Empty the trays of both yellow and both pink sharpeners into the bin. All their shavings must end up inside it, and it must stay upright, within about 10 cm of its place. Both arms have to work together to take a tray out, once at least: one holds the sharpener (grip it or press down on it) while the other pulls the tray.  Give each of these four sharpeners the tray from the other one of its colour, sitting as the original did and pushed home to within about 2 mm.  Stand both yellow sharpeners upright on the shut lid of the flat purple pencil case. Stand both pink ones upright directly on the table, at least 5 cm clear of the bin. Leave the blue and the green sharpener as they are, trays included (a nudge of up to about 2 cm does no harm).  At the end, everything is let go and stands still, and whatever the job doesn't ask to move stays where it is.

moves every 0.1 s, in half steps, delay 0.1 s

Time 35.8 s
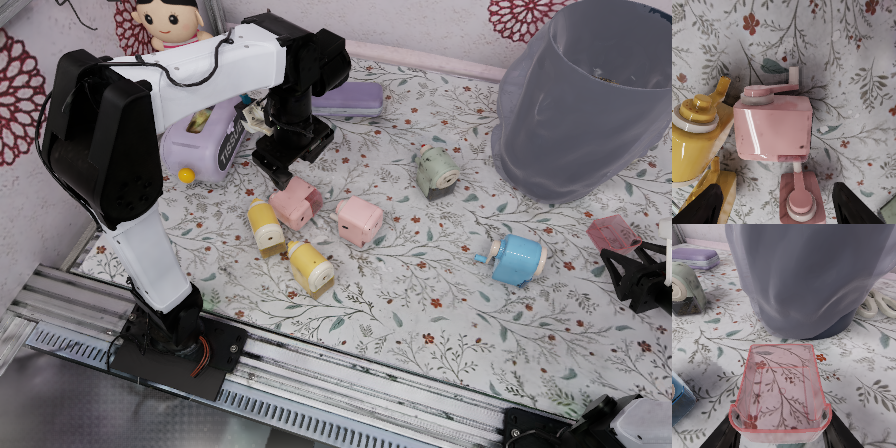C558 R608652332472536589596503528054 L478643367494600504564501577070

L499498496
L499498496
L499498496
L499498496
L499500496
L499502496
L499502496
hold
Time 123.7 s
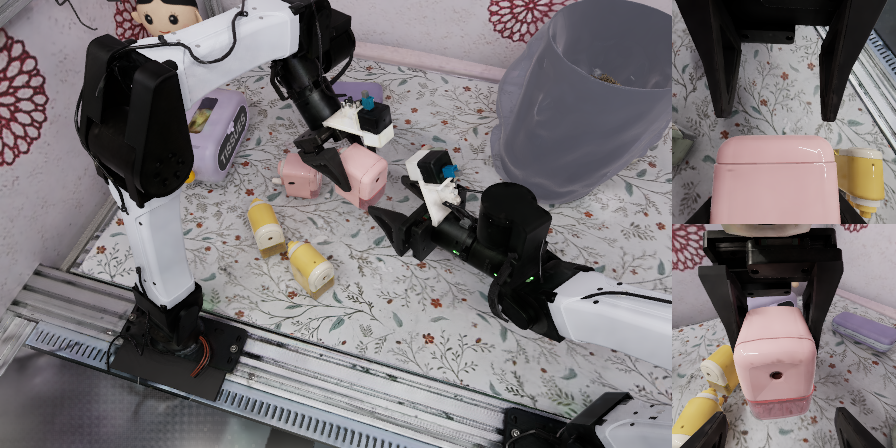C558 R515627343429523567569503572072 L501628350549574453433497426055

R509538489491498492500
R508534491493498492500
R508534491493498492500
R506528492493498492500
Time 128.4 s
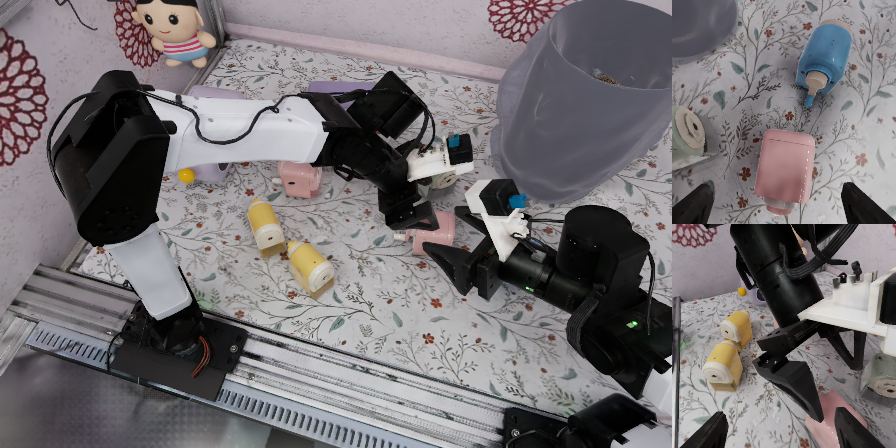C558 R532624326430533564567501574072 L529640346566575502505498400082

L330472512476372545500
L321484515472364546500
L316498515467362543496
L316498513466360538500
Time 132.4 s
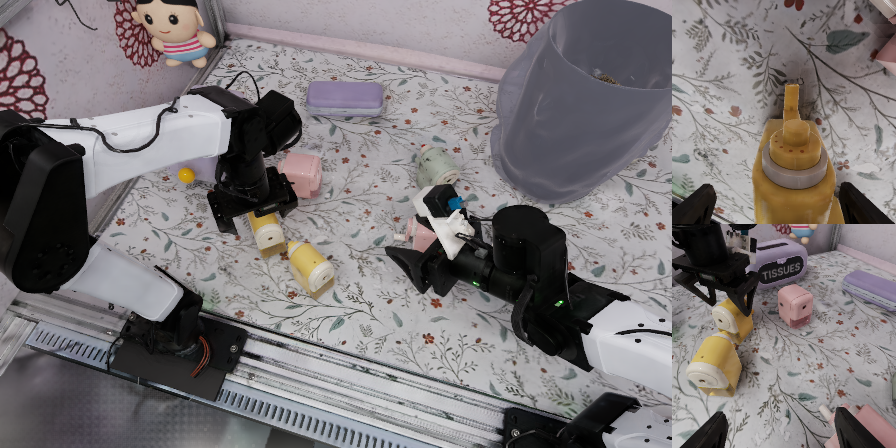C558 R520637332432540561567502574072 L462657350495600504591503540079

R481464539514508512500 L509526516503506497500
R491474524509506510500 L508516512
R497488509504504507500 L505508509500504500490
R500496506 L502508506498504501490
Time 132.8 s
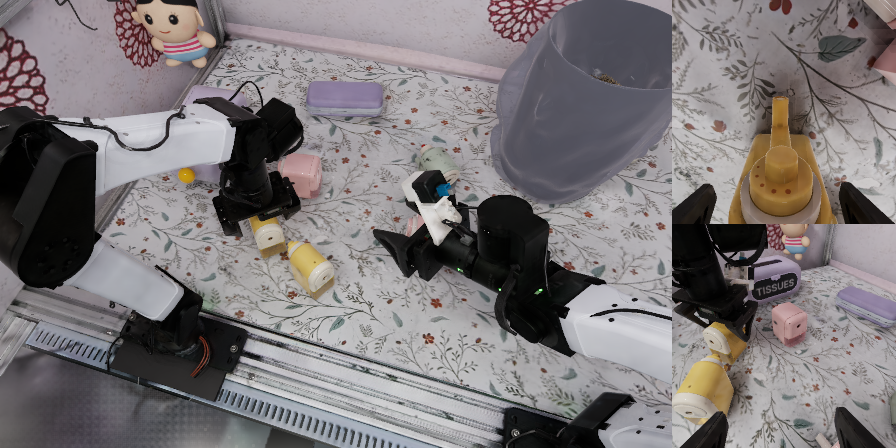C558 R517633337432534565569500572072 L463661351497600507592500540077

R500498506 L501508502498504501485
R499498504 L501508502499504502489
R501500504 L500506500498504501464
L498506501498502501470
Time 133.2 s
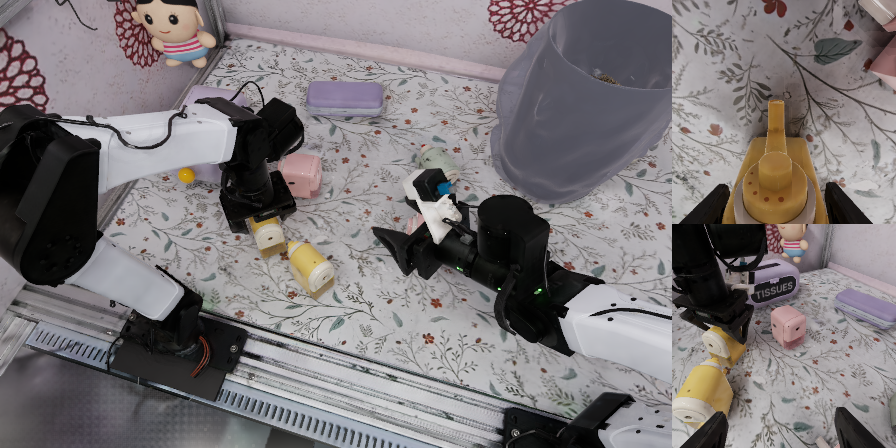C558 R516633338432533566570501572072 L463661352497600507592500539053

R501504502 L500502500498502501483
R502506499 L500502500498500501483
R502506499 L500490500498500501483
R502504499 L500476500
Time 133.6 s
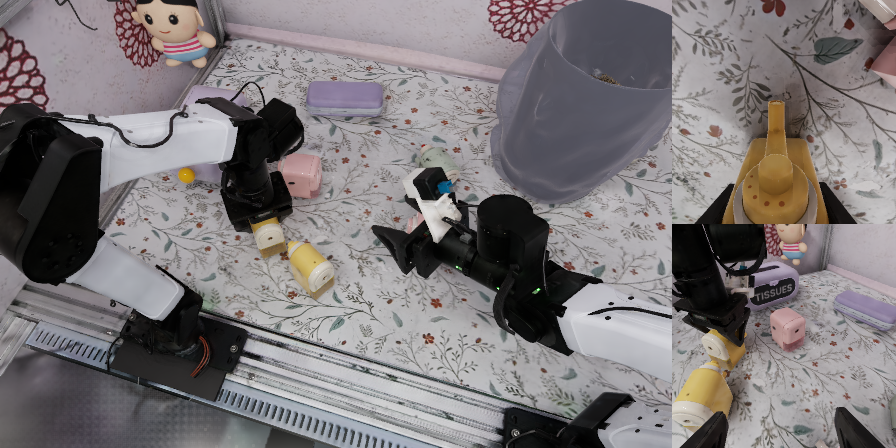C558 R516633338432532566570501571072 L463662352497600506592500538047

R501506498 L500442500
R501504498 L500408500
R502504499 L505378503
R501504498 L503364497502498499490
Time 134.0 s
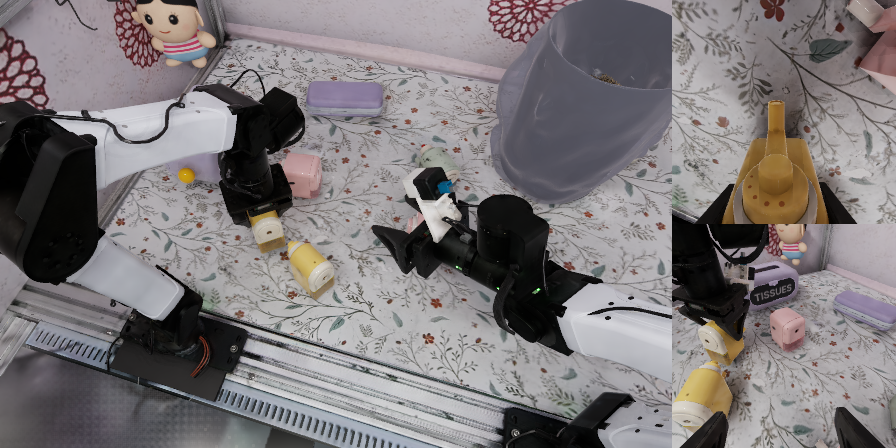C558 R516633338432532566570501571072 L464655353497600505593501538047

R501504498 L521362487500490500490
R501504498 L540366479499482502490
R501504498 L574380475495470504490
R501504498 L593396476494458506490
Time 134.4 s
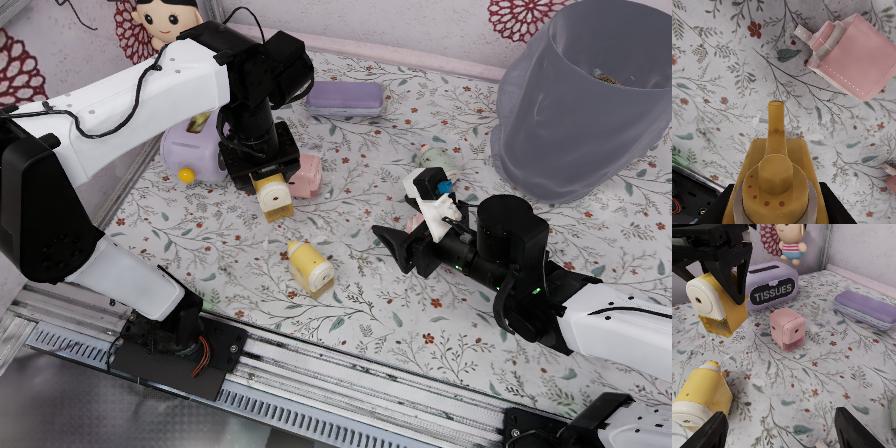C558 R516633338432532566570501571072 L471634355500600509592497539047

R501504498 L610434477494448506490
L616462477495440506490
L600494480495440506490
L586510486497444505490
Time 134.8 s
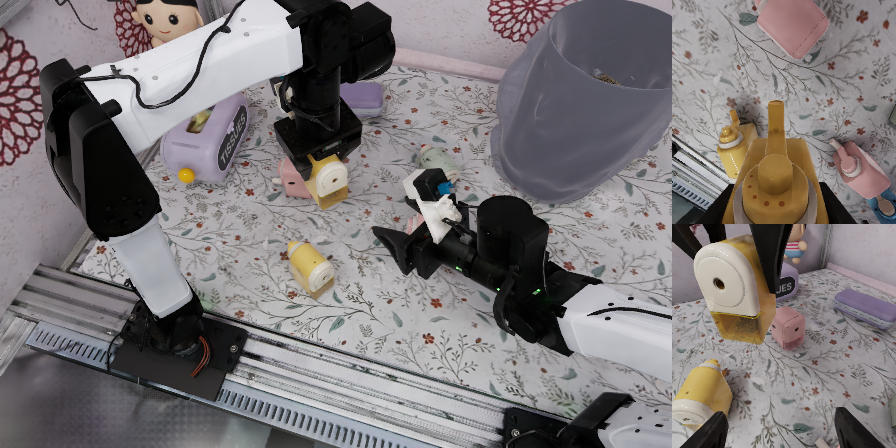C558 R516633338432533566570501571072 L492625354497600506584499554047

L555510489499454504490
L536500493502464501490
L515488493504476499490
L503482495504484499490
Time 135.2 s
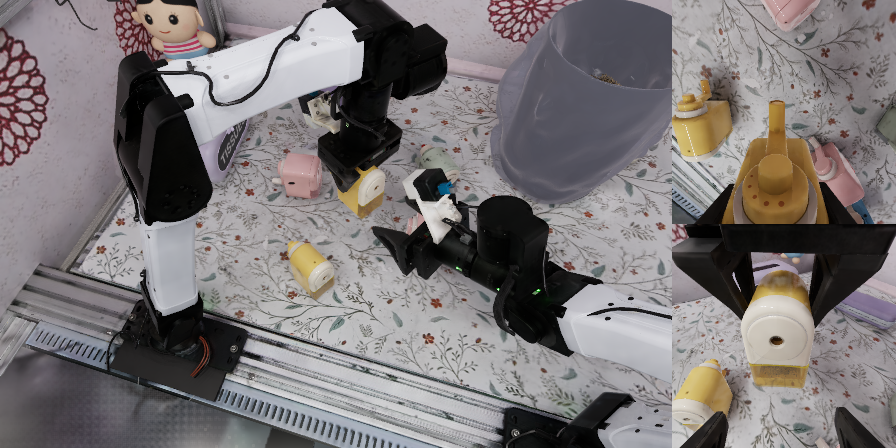C558 R516633338432533566570501571072 L503630353493600503573503568047

L499482496504488499490
L499480496502492499490
L497480497502494499490
L497482497502494499490
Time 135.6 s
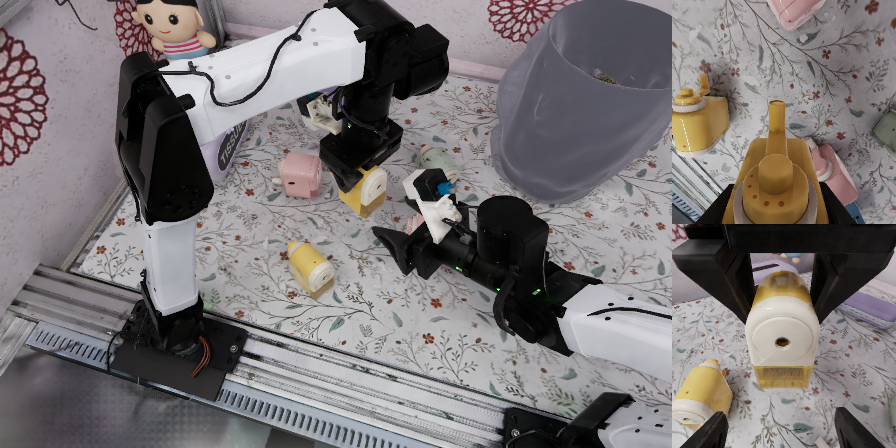C558 R516633338432533566570501571072 L503630353494600504571502571047

L497488497
L494492495
L497494497
L498496499
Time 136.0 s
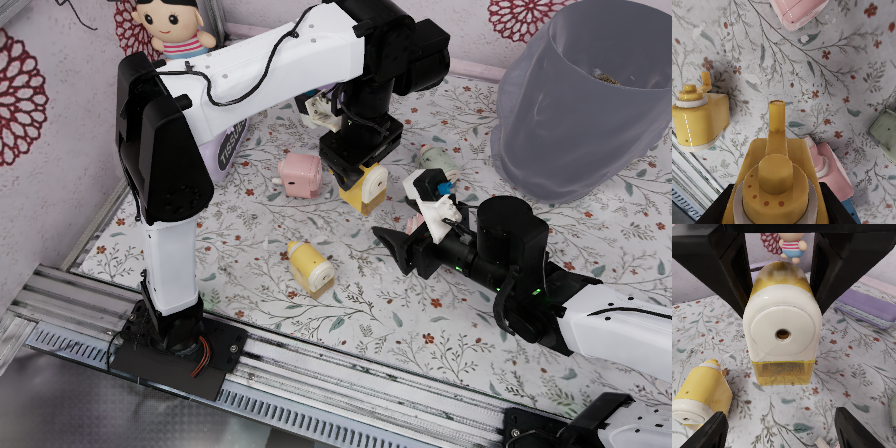C558 R516633338432533566570501571072 L503628353494600503569502573047

hold
hold
L501496502
hold
hold
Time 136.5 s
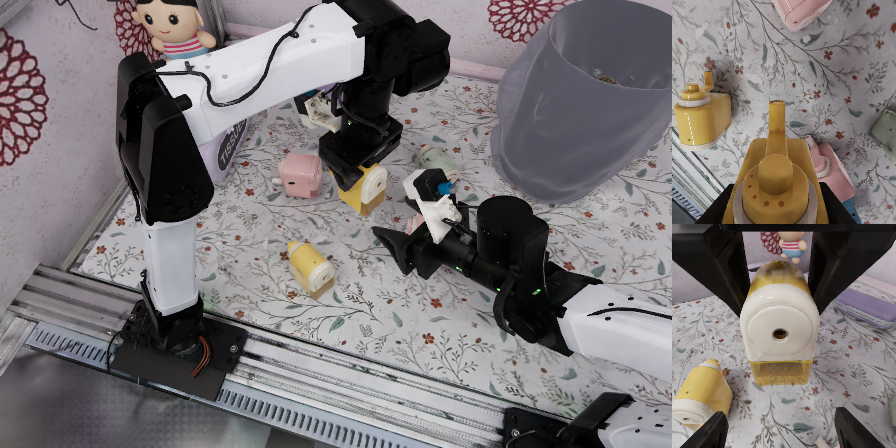C558 R516633338432533566570501571072 L503628352493600503569502573047

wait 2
R489500512499498498500
R479500521499496496500
R470500532499496496500
R462496539499494498500
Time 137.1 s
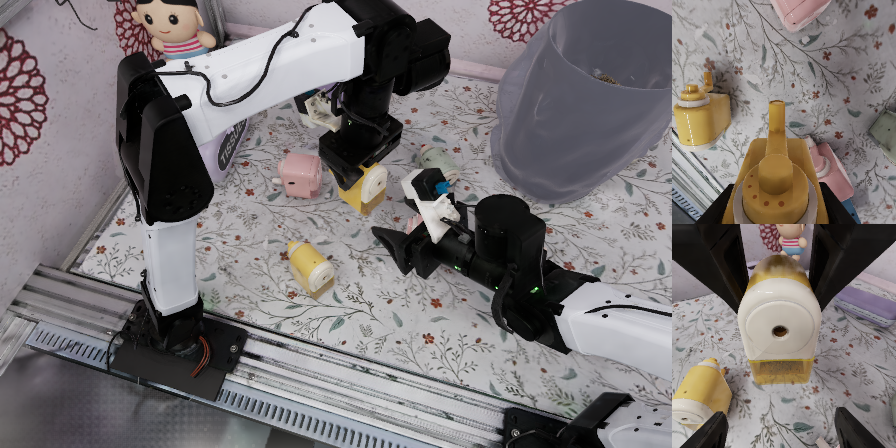C558 R516634339433534566570501571072 L503628353493600504569502573047

R462492535502494499500
R467490529
R475488520504496501500
R481488514504496501500
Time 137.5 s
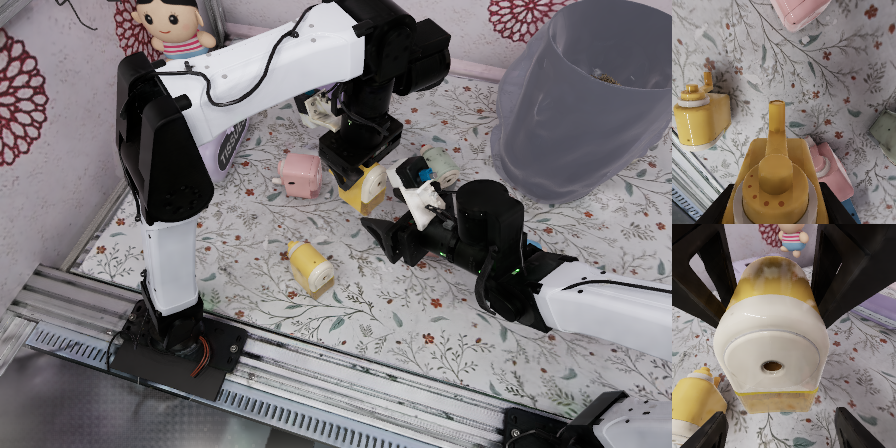C558 R512635343433536564570502572072 L503628353493600504569502573047

R486488510506496500500
R486488510506498500500
R486488510504498501500
R487488512
R491488511
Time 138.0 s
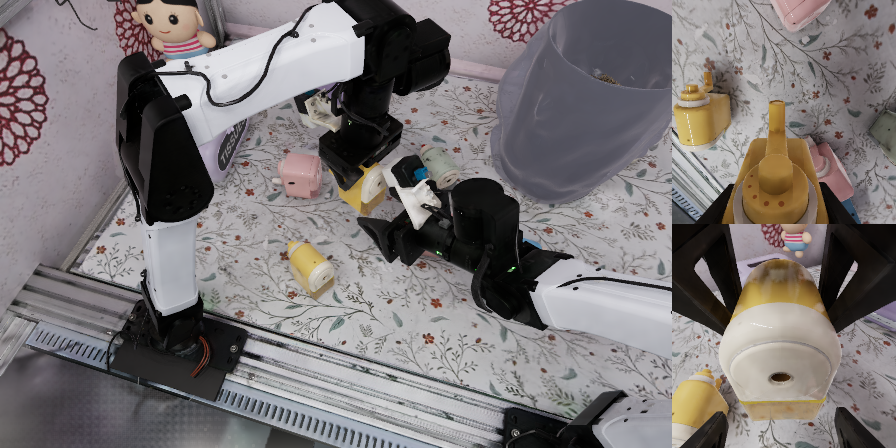C558 R511635344432536564569502572072 L503628353493600504569502573047

R496492507
R499494502
R499496502
R499496502
